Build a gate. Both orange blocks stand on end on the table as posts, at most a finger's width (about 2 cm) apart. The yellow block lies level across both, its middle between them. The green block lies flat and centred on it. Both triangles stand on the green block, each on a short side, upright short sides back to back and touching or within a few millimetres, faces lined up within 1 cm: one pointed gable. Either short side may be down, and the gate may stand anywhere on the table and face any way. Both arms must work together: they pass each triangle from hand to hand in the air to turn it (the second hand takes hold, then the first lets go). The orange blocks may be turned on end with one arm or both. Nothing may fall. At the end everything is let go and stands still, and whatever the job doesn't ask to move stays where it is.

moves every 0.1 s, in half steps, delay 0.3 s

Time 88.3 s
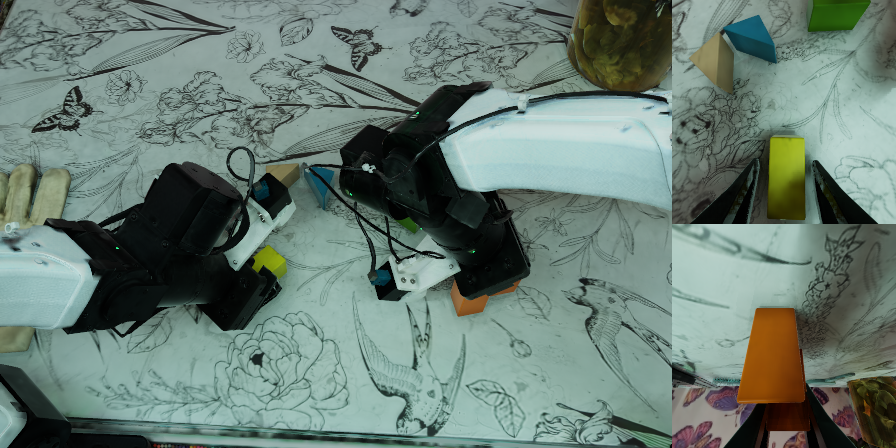C558 R548658333548587512479498598029 L482668334540580544571502430055

R516490493497498493490
R509492496
R502494498
R500494500
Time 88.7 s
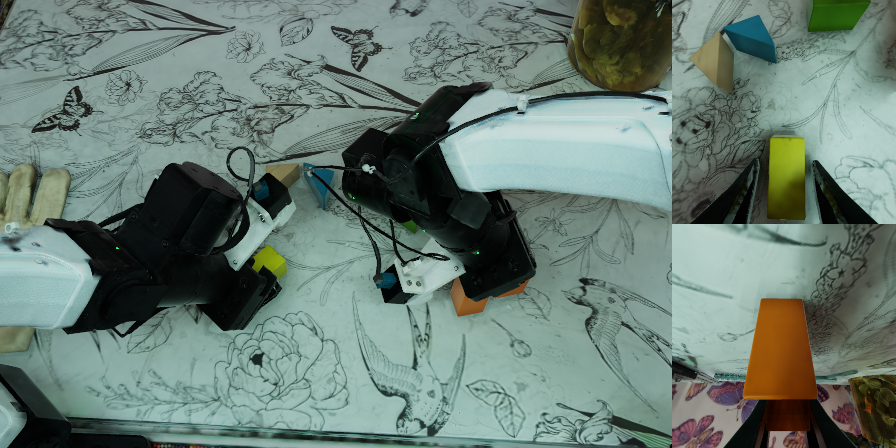C558 R550657332551585511478500598029 L482668334540580544571502430055

R498494502
R498496502
R498496502
R498496502
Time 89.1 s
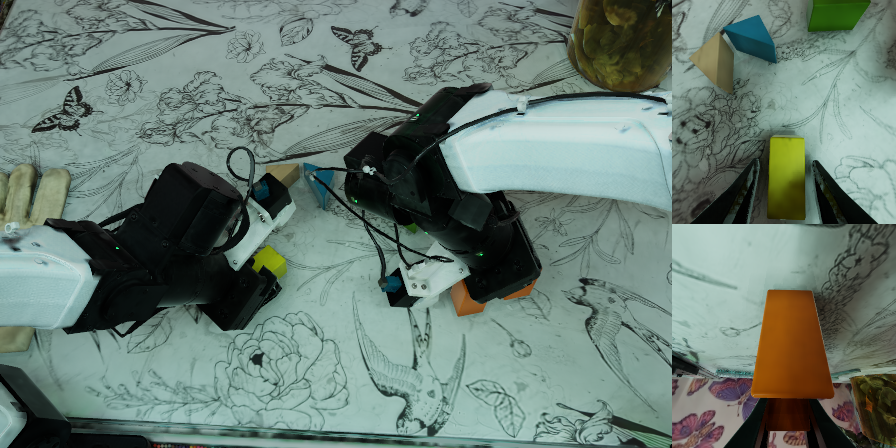C558 R551657332553584511478501598029 L482668334540580544571502430055

hold
hold
hold
hold
R496510501 L500500500500500500464
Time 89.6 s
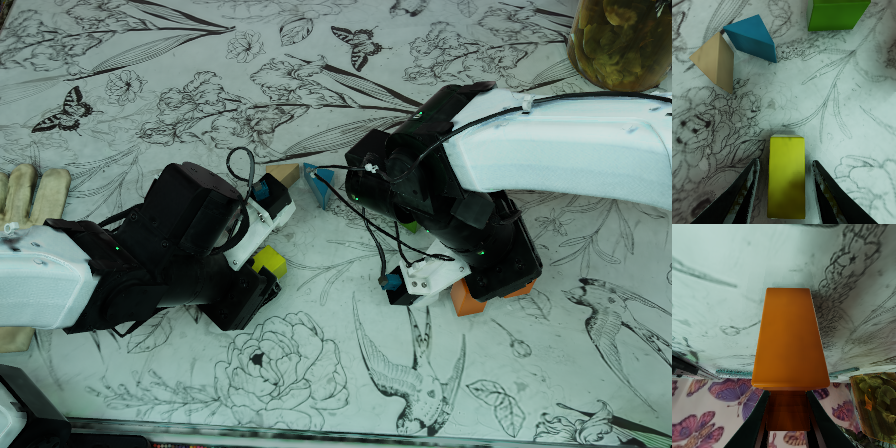C558 R551656332552585511478500598029 L482668334540580544571502430055

R492518500501502504490 L500500500500500500464
R492526500 L500500500500500500480
R490530500 L500500500500500500490
R489530502500500502490 L500500500500500500491
R491528502 L500500500500500500491
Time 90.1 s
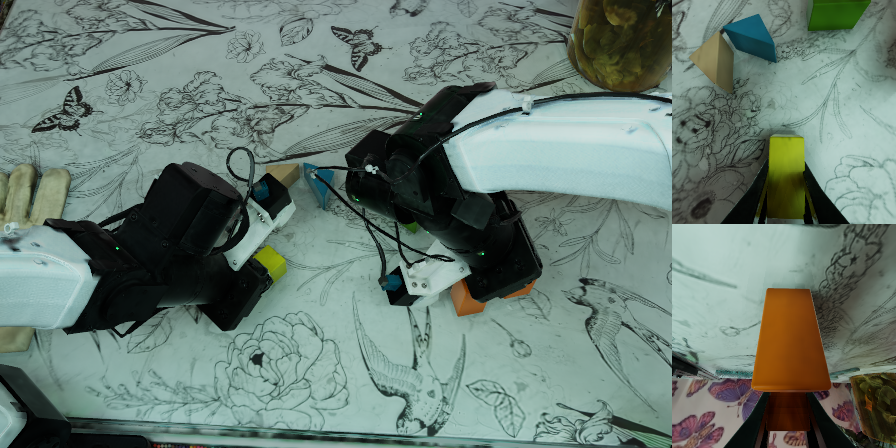C558 R551657332552585512478500598029 L482668334540580544571502430029

R494526501
R496526497
R496522497
R496522499
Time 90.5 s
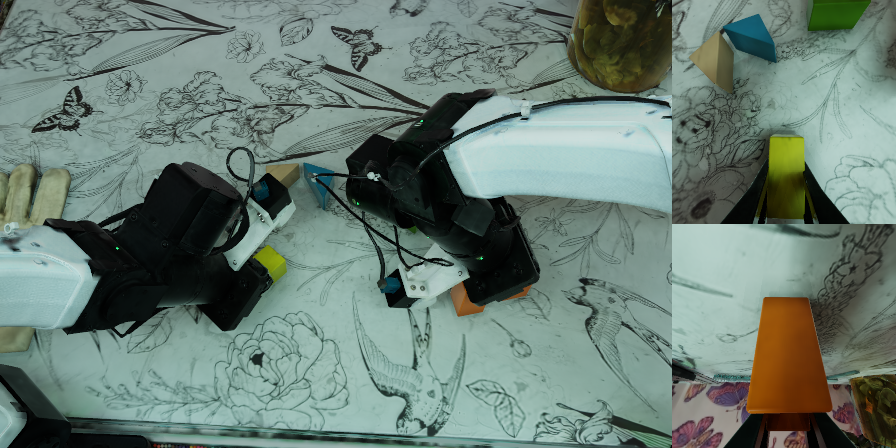C558 R551659332551585513478499598029 L482668334540580544571502430029

R494520499
R494518499
R494518499
R496516499
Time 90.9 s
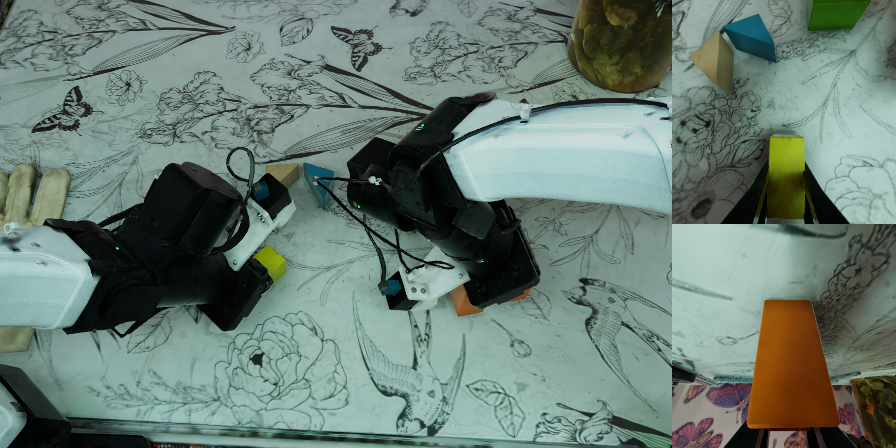C558 R551659332551585513478499598029 L482668334540580544571502430029

R496510499
R496504499
hold
hold
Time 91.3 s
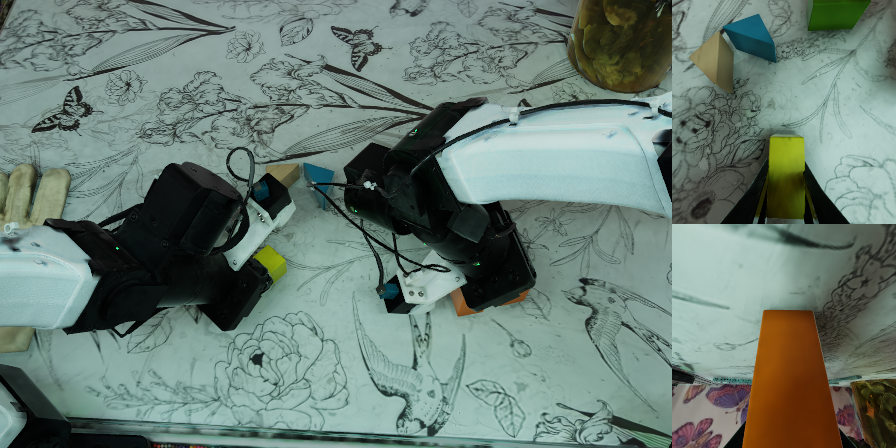C558 R551661332552585512478500598029 L482668334540580544571502430029

hold
hold
hold
R502498500498500500536
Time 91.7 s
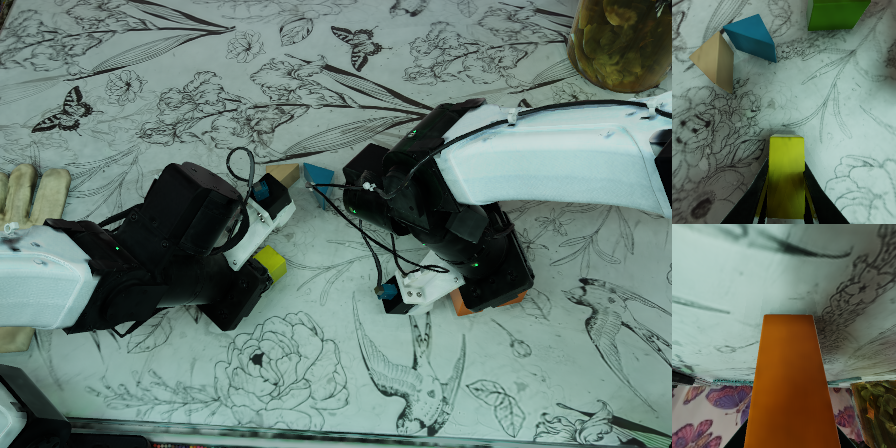C558 R551662332551585512478500598029 L482668334540580544571502430029

R500498500498500500536
R502498498498502498523
R502496498
R501484496
R499474494
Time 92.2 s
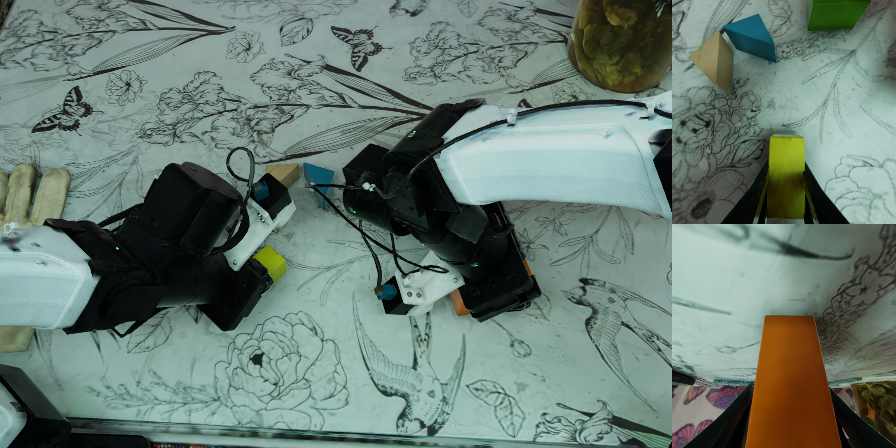C558 R550662332551585511478500598064 L482668334540580544571502430029

R493458493
R489448492
R491434496507510505500 L498502498
R498426502512518513500 L497504495498500502490
